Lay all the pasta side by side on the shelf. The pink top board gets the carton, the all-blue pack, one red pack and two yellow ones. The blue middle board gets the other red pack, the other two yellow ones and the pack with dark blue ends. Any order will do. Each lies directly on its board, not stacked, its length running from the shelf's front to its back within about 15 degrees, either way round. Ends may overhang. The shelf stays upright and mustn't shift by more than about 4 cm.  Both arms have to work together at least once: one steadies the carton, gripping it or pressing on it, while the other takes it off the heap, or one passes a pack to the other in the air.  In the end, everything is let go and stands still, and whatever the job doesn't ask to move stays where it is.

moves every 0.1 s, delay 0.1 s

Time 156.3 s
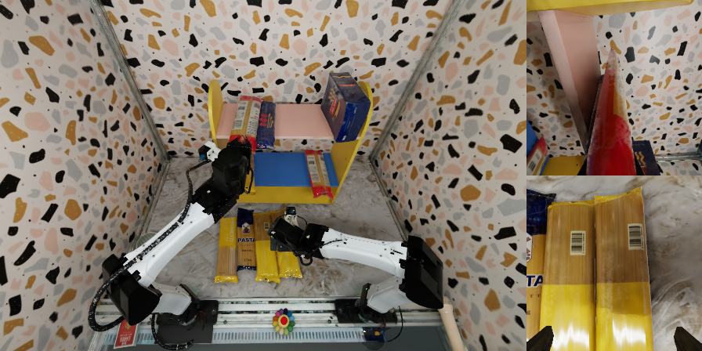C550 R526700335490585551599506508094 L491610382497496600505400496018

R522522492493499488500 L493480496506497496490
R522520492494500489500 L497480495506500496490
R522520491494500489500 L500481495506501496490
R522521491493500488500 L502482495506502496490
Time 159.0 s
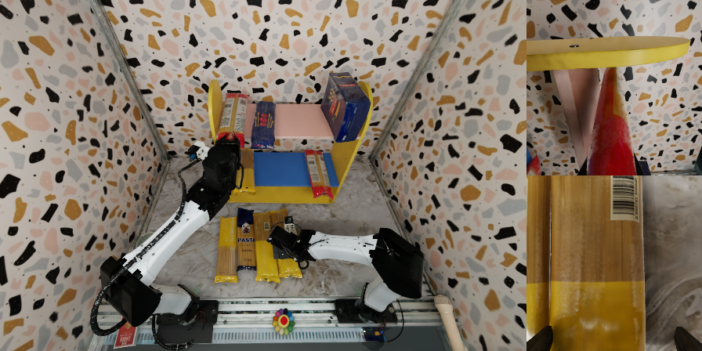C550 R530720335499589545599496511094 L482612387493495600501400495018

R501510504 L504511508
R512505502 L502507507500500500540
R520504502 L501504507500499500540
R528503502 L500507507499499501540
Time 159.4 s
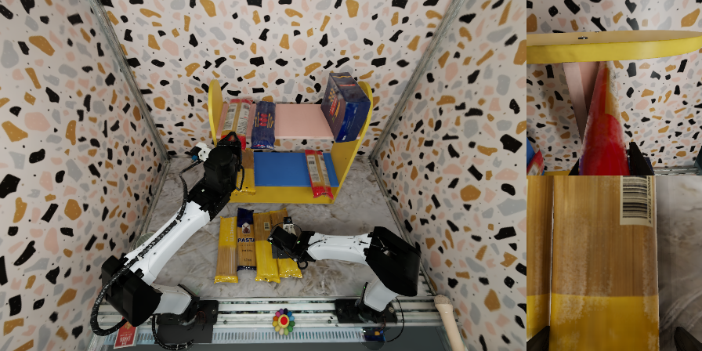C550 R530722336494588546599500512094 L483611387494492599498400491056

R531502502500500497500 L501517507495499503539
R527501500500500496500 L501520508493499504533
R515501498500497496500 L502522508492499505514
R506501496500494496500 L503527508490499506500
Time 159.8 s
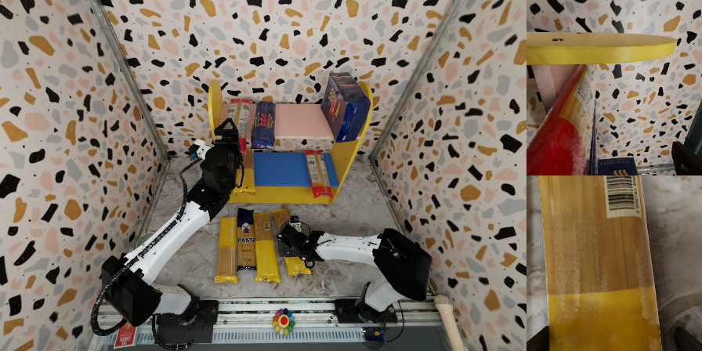C550 R536722337495588547599500511094 L482607387494487599496401487094

R501502496500493496500 L504527507490500506500
R499502495499492497500 L503524505491500505500
R499502495499493497500 L501519503492500505500
R500504496499495498500 L500516501494500503500
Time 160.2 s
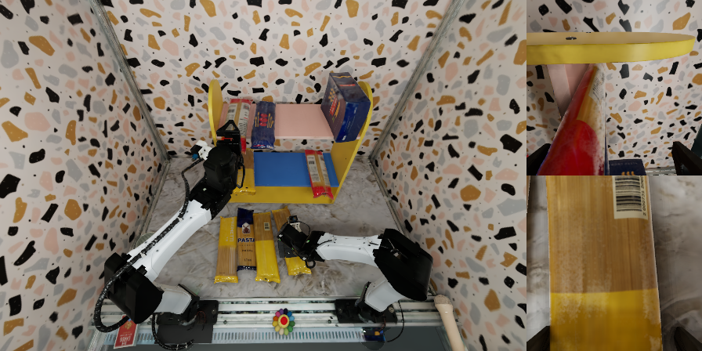C550 R536722337494588547599498516094 L483612388494492599498400492094

R500506495499497498500 L500513501496500502500
R501508496 L501512500
R502510496 L501512500
R503511496498498498500 L500512500
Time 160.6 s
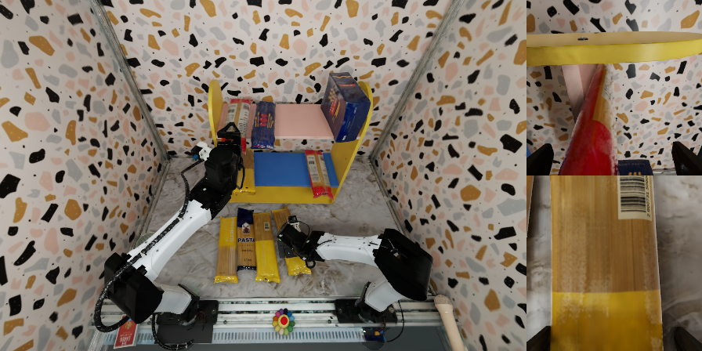C550 R536722337494588547598498517094 L483613388494494600500400494094

R504513496497498497500 L500512500
R504513495497498497500 L500511500
R504513494497498497500 L500510500
R504510495498498497460 L500510500
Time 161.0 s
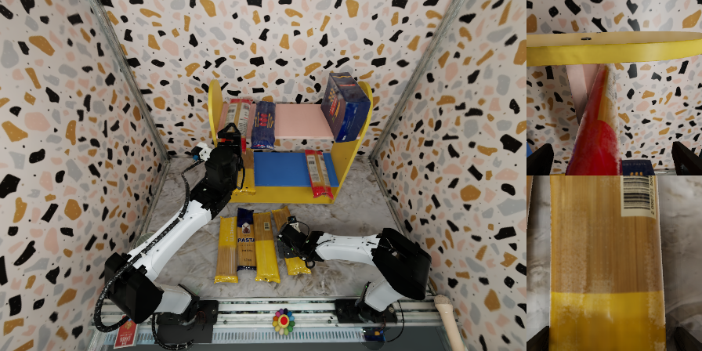C550 R535723337493588546598498519094 L483615388494495600500400495094

R505508495498499497460 L500506500
R507508495498499496460
R507508495498500496460 L500497499
R508508495498500496460 L500498499
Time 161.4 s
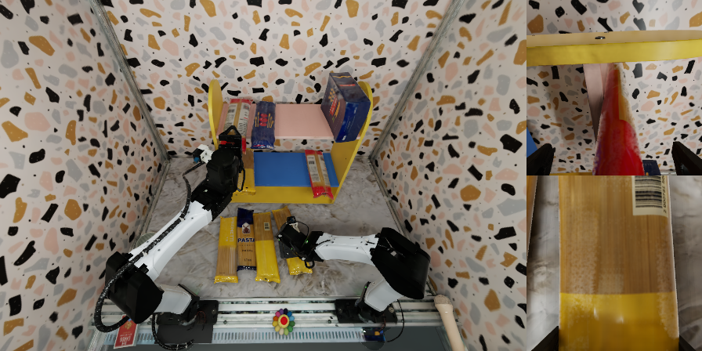C550 R534723337492588546598499519078 L483617389494496600501400496094

R507508495498500496460
R507507495498500496490
R507508495498500496490
R508508496498500496490
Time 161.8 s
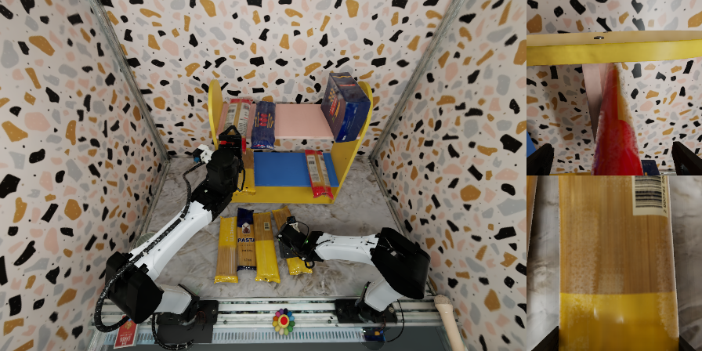C550 R534723337492588546598499519078 L483616388494495600500400495094

R508507496498500496490
R508507496498500496490
R507508495498500496490
R507508495498500496490
R507508495498500496490
R508508496498500496490
R508508496498500496490
R508508495498500496490
R507508495498500496490
R507508495498500496490
R508508495498500496490
R508508496498500496490
R506496495499500497490 L500501485
R504485494500500498490 L500502471
R504470494 L498502459
R505455495501502499490 L498501456
R502449498502503500490 L497504464499497501500
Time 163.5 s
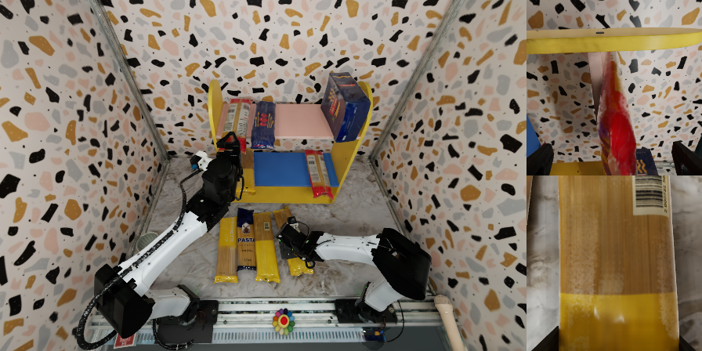C550 R537722335497590543598494520078 L483615377497493600498400493094

R497440505506505503490 L497512474496498505500
R490431514511508507490 L497519481494498508500
R486423520515510510490 L498523482492500511500
R486433520516508510490 L500520488493500510500
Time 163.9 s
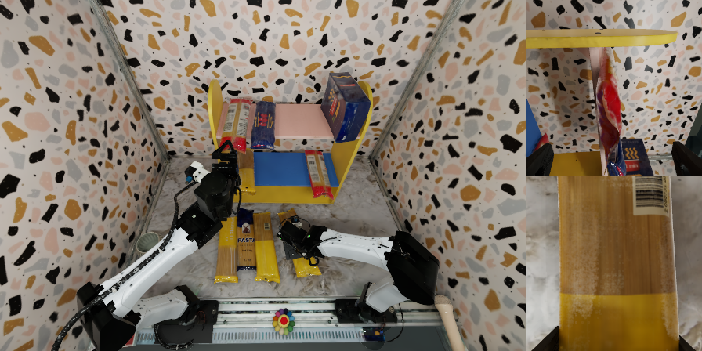C550 R540712333503592539598489517078 L482616368497494600499400494094

R489447519515507509490 L500515494495499508500
R495446517515508508490 L500520495493501511500
R496435518515509508490 L501527492491503515500
R494421522518511510490 L501530487490505517500
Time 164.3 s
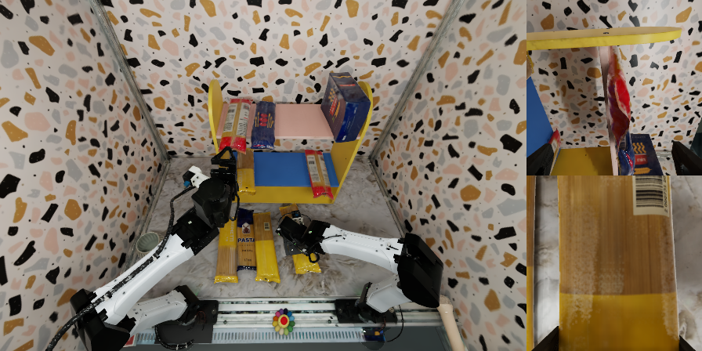C550 R541706333506591540598487513078 L482620365498497600504400497094

R492428522519509511490 L502523490492504514500
R494442519518507510490 L505519496493504511500
R499445517516508509490 L506526493491506515500
R500438519516510508490 L505536486488509520500
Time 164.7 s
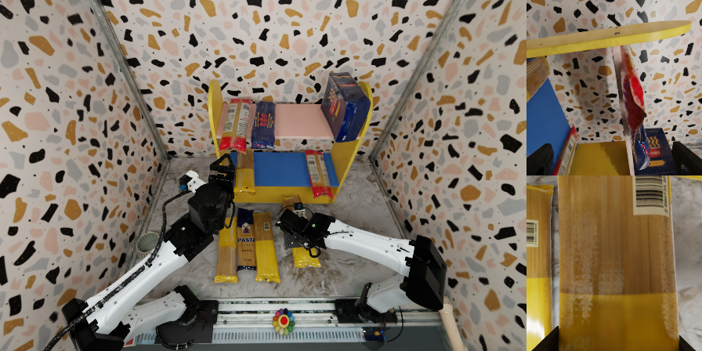C550 R540697335507590544599489509078 L481623362501501600512401501094

R496438521517509510490 L503544480486511525500
R495446522517507510490 L502547479485512527500
R497459518515506509490 L503551481483512528500
R498464515513505508490 L503556483482512529500
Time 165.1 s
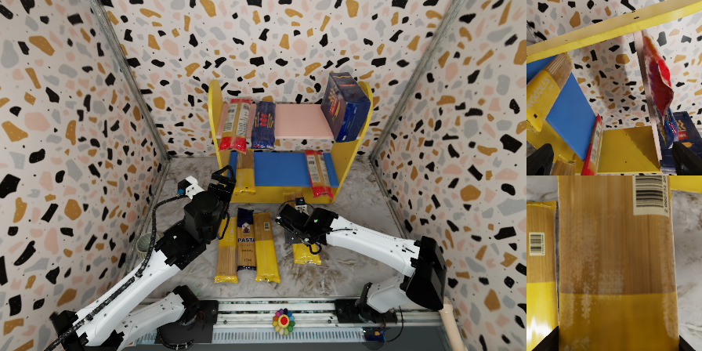C550 R540691337507588546599489505078 L480633355509512599530405509094

R496463515514505508490 L503559485482512529500
R495463516514505509490 L501561486482513529500
R495465515514504509490 L500560487482512528500
R497472513511503507490 L499559488482512528500
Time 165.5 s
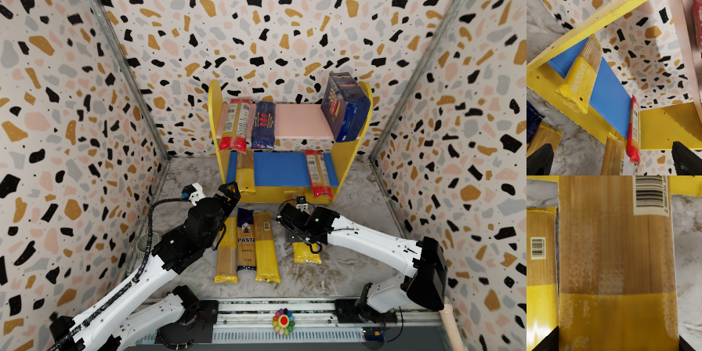C550 R539686338505586550600493502078 L482648350516530594553417518094

R498483509508502504490 L496559490483512527500
R497494506504501502490 L495560491483512527500
R497501503 L494560491483512527500
R497503501 L494557490483513527500
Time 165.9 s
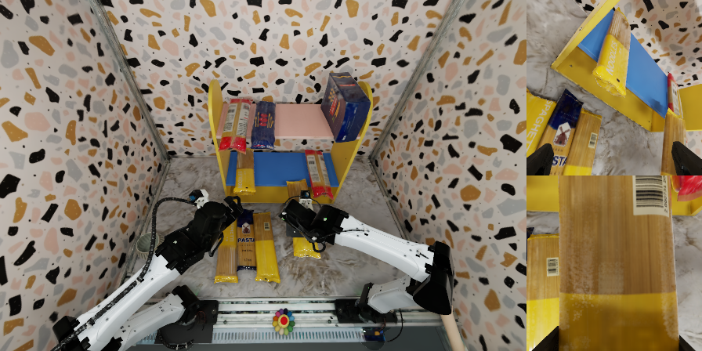C550 R539681341503583556600496500078 L480663347518546587571432521094

R497503501 L492556489483513527500
R498503500 L491555488482513526500
R500504500 L489554486482513526500
R500504499 L487552485482513526500
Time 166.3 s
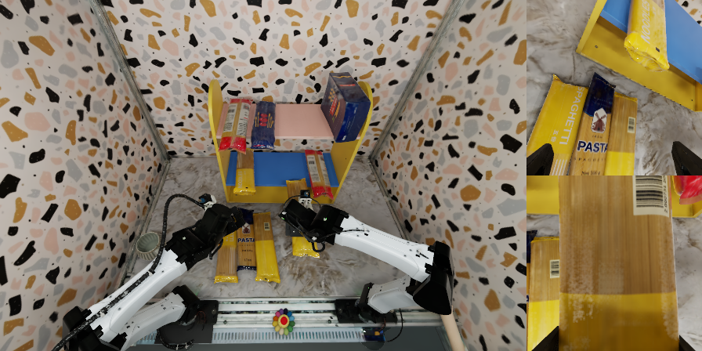C550 R538681341502582557600497500078 L479679344515562577586453521094

R500504499 L486551484483513525500
R500504499 L485549483483513524500
R501504499 L487537486486510519500
R501504499 L487531487488509518500
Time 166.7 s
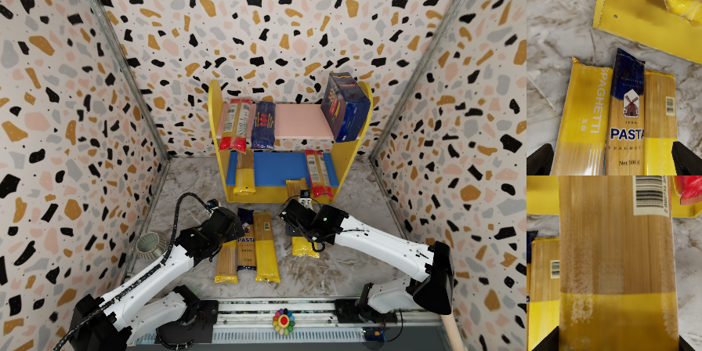C550 R538681341502582557600498500078 L476692340510574566595473516094

R500504499 L488528488489508516500
R500504499 L487529487488507516500
R500503499 L487528488489506515500
R501503499 L488522489491505513500
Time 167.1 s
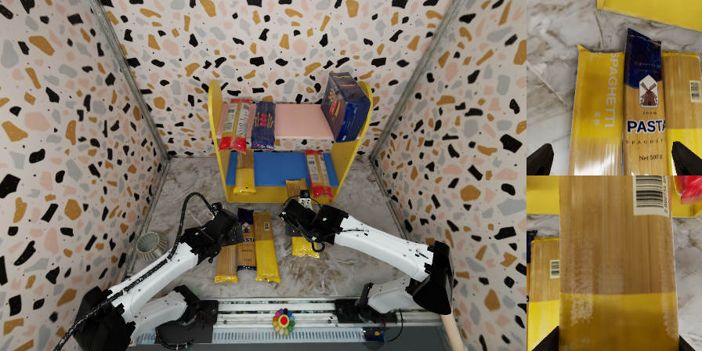C550 R538681341502582557600497500078 L475698338507579561598483511094

L488519490491504511500
L488517491492504511500
L488518491491503511500
L488519490491503511500
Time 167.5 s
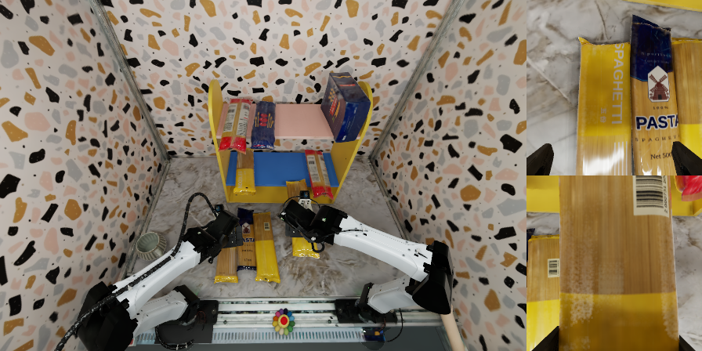C550 R539682341503582556600497500078 L474701338505581558599488507094

L488520489491503511500
L488517489492503510500
L489514490493502509500
L490511492494501508500
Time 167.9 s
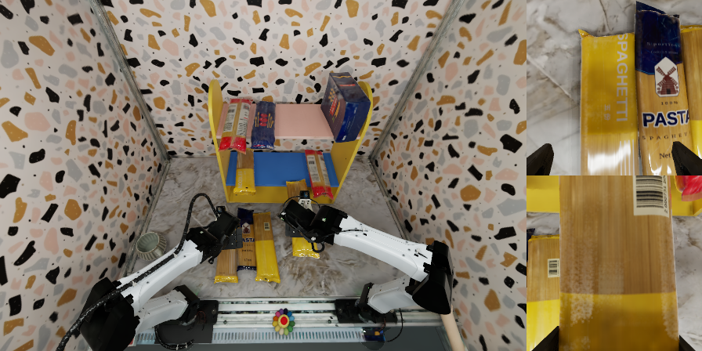C550 R539682341503582556600497500078 L473703337504583556600492505094

L490511492494500507500
L490510492494500507500
L490510492494500507500
L491508493495500506500
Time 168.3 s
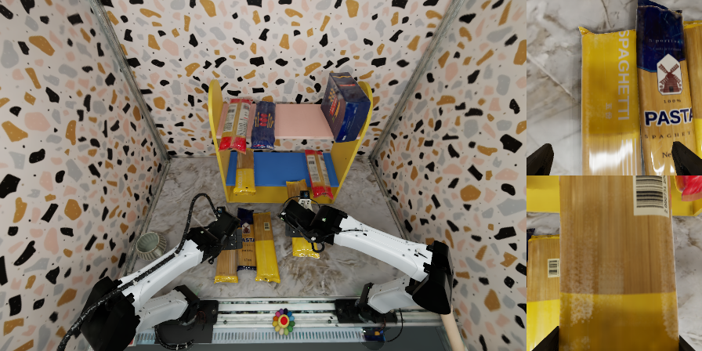C550 R539682341503582556600497500078 L472704336502584554600494505094

L493505496497500505500
L495502498499500503500
L497500500
L498499501
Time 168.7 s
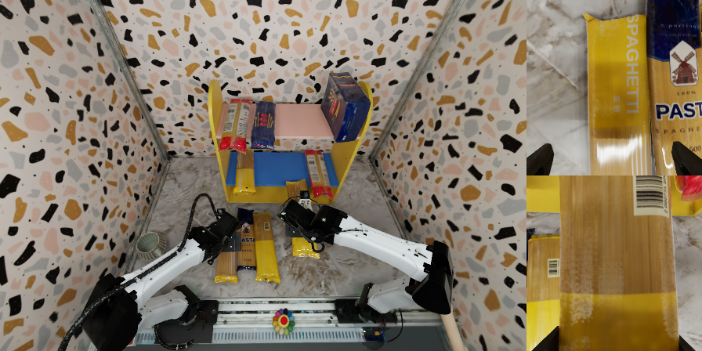C550 R539682341503582556600497500078 L471706334499586551600498504094

hold
hold
hold
hold
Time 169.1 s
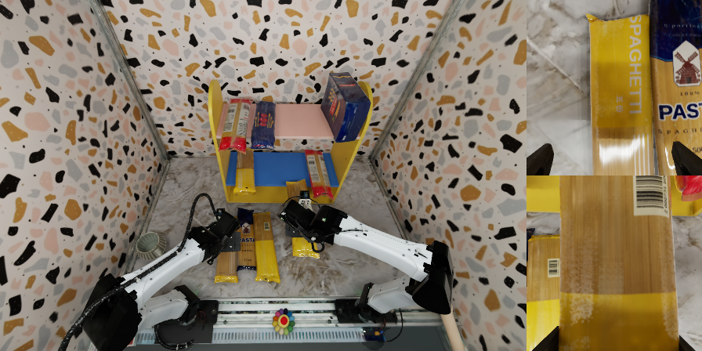C550 R539682341503583556600497500078 L470706334499586551600499505094

R500500515 L501512503
R500500530 L500524506
R499499529 L501523506
R495498535 L504520508
R491494539503498502490 L508516512504501497500
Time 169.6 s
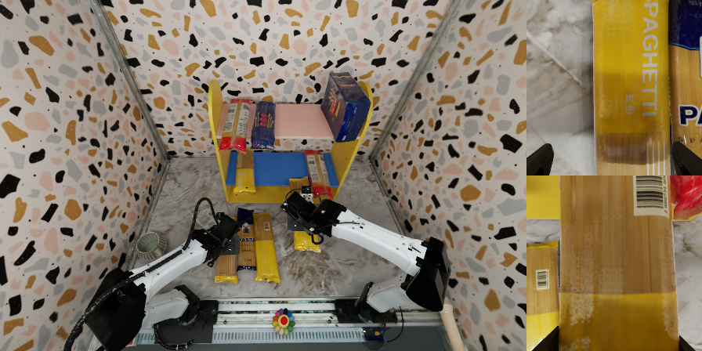C550 R542684348506584555600494498078 L468713334496587549600502505094

R489492547503497503490 L507520513504500497500
R491492539504498503490 L505516510503500497500
R490493539503498503490 L506510511504500497500
R490493540503497503490 L504511508503500497500
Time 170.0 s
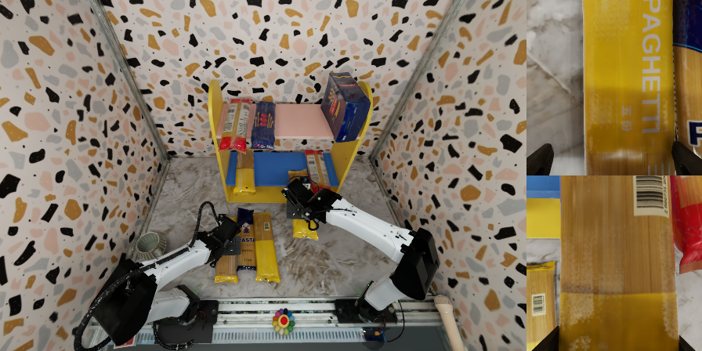C550 R542685359507583555600493498078 L469718336497586550600501505094

R488494547502497504490 L504514508
R491495552502498504490 L502513506
R492495552502498504490 L500512503
R490494548502497504490 L499510500
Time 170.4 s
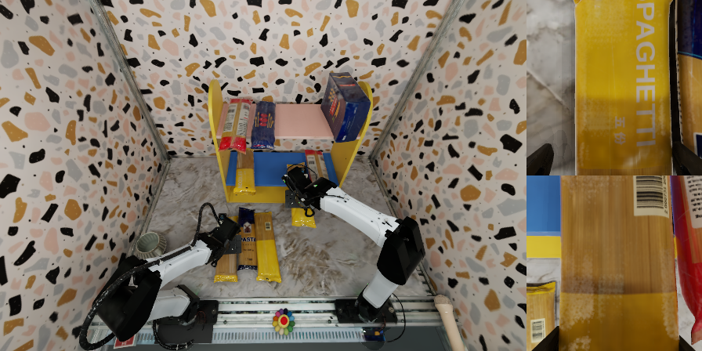C550 R541686373507584553600493498078 L470720338498585553600499506094

R489494547502497504490 L491509498
R489494548501497504490 L484508496
R490494535501497504490 L484507495497501501500
R493495527500498504490 L481506493497501502500
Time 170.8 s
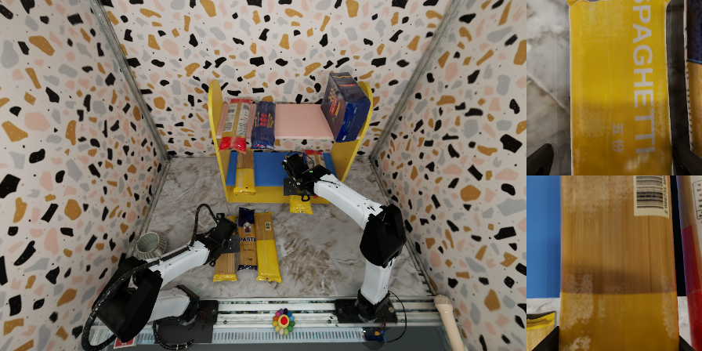C550 R540687388506584554600494498078 L467721340499584554600496507094

R494496520499498503490 L480506492496502502500
R493497523498498503490 L486507491496501502500
R494499525498498503490 L495507491496500502500
R496500519499499503490 L501507491496501502500
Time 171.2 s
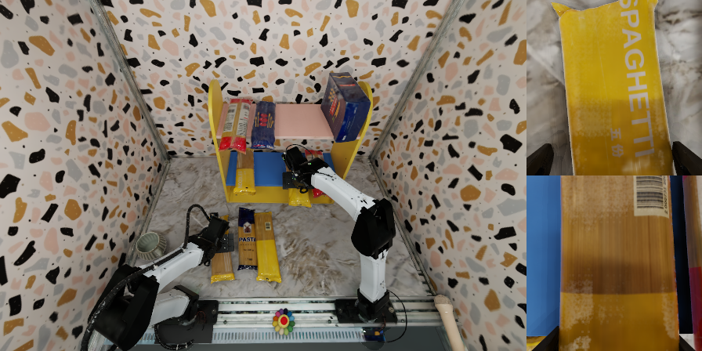C550 R539687394505585552600494499078 L462721340498584554600497508094

R497501515498499503490 L503507492496499501500
R496502512497499502490 L504507492496498501500
R495502513497499502490 L505507492496498501500
R496503512498499502490 L504505494497498501500
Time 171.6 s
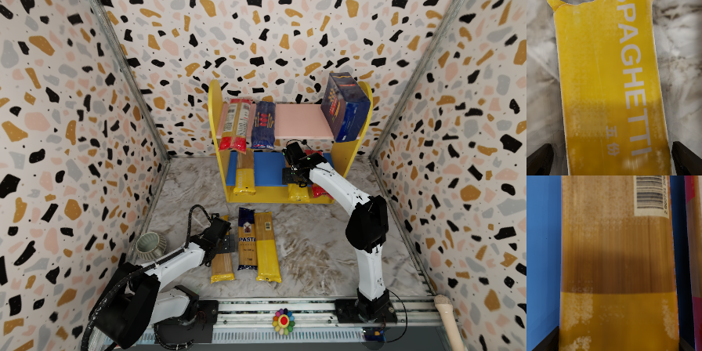C550 R539687398505586551600495499078 L464722339498585553600498508094

R497503506498499502518 L503504496
R498503503498499502518 L502504498
R498502503498499502516 L502505499
R498507499497499501500 L501507498
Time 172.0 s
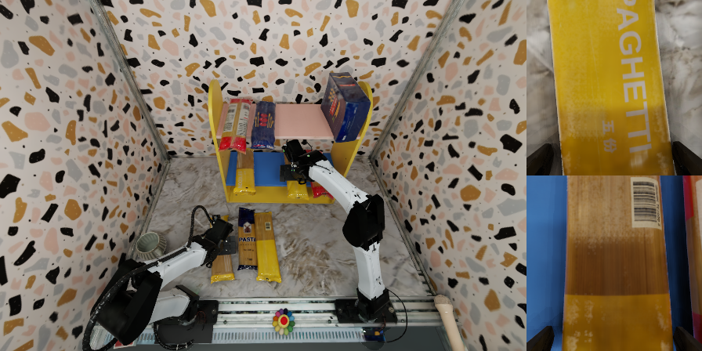C550 R539685401503584554600497499094 L464723338496586552600499509094

R499512496495499500500 L500508498499499500500
R499514495494499500500 L500509497497499501500
R500514495494499500500 L499509496497499501500
R499514495494499500500 L499509495496500501500
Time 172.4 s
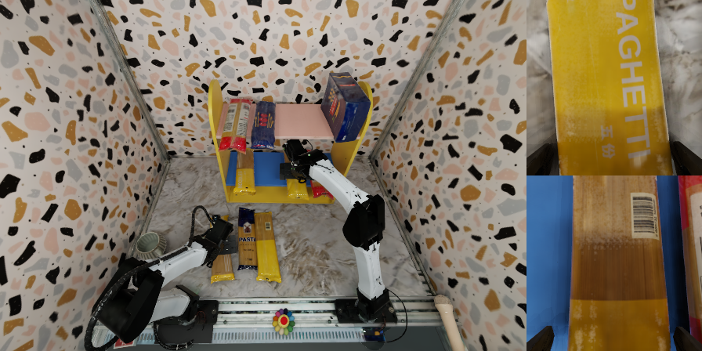C550 R538684401503584554600497499094 L464723339496585553600498510094

R499512495495499500500 L499509494496500501460
R499508496496499500500 L499509493496500501460
R499503497 L499508492495500502460
L498509491495500502460
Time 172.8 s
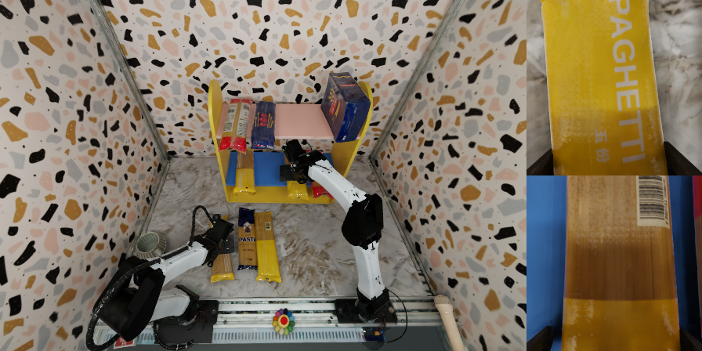C550 R538687400503586550600497500094 L464723340497584553600498510077

L497508492495500502460
L497508492496500502460
L497508492495500502490
L498508491495500502490
L497508492495500502490
L497508492495500502490
L497508492495500502490
L498508491495500502490
L498508491495500502490
L497508492495500502490
L497508492495500502490
L497508492495500502490
L498508491495500502490
L498508491495500502490
L497508491495500502490
L497508492495500502490
L497508492495500502490
L497508492495496502490
L497508491495492502490
L497508492496492502490
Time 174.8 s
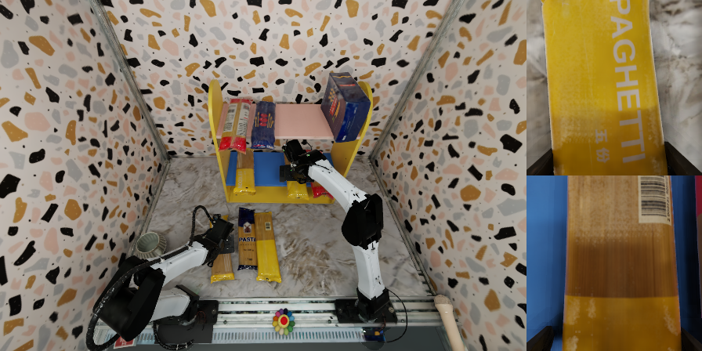C550 R538687400502587550600497500094 L464723339496585553599498511077

L497506493496494501490
L497506494497497501490
L497506494496498501490
L497507493496498502490
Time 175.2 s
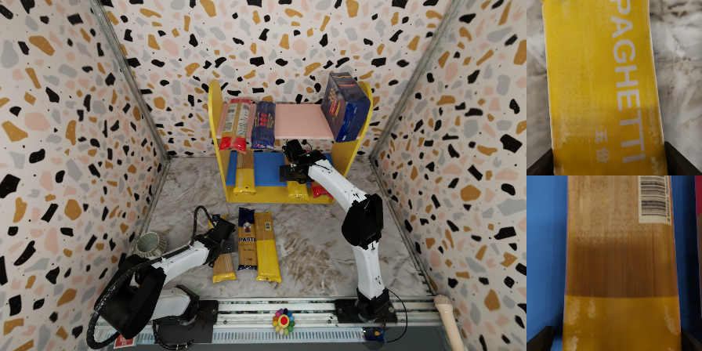C550 R538687400502587550600497500094 L465723339494584553599498515077

L497507493496498502490
L497507493496498502490
L497507493496498502490
L497507493496498502490
L497506493496498501490
L497506493496498501490
L497507493496498502490
L497508493496498502490
R500498494505500500500 L496508493496498502490
R500496489509500500500 L497507493496498502490
R502492480512500500500 L497507493496498502490
R502487474513500499500 L496507493496498502490
R501476468512500499500 L497506493496498501490
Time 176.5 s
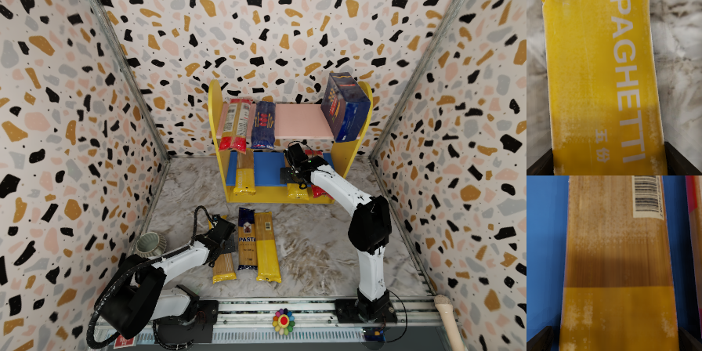C550 R539687397502581558600498499094 L465723339494584553599498515077

R499466467512500499500 L497507493496498501490
R499462472512500501500 L497507493496498502490
R499454473515501505500 L497508493496499502490
R501452472517501509500 L497507493496498502490
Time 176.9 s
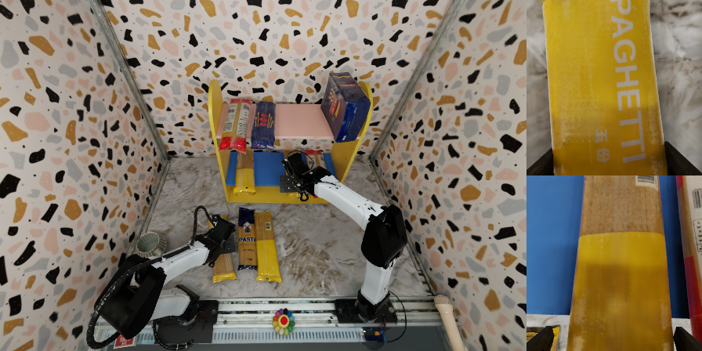C550 R538682387503577564600494503094 L465723339494584553599498515077

R501456475516501510500 L497507493496498502490
R498454475518500515500 L498495493497498501490
R496454475520499519500 L499483494
R495454471522498522500 L502465491499498500490
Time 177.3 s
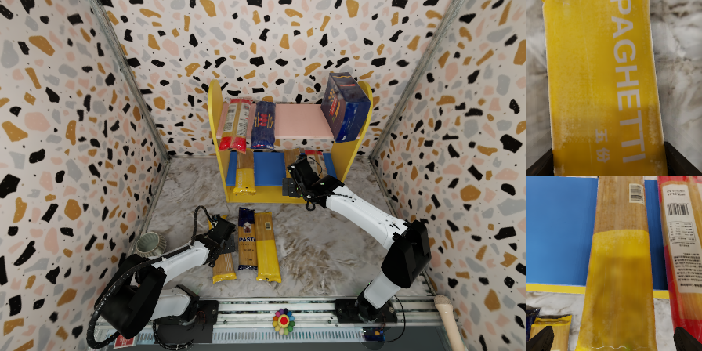C550 R539673378495568573600502505094 L464723339493585552599499515077

R493449471524497524500 L506445492503498498490
R492449477523497524500 L513435499510497495490
R492453482520498522500 L518430509516496493490
R493458484518498521500 L519433512519494492490
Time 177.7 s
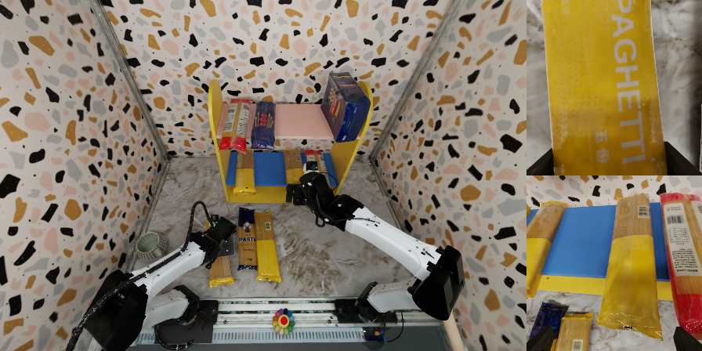C550 R537663369481553583598518511094 L466711333494586551599499514077

R494468488514499516500 L513448511515494494490
R496469487514499516500 L513447511516493493490
R496466485514499517500 L515441512518493492490
R497465481515498519500 L519432513521494490490
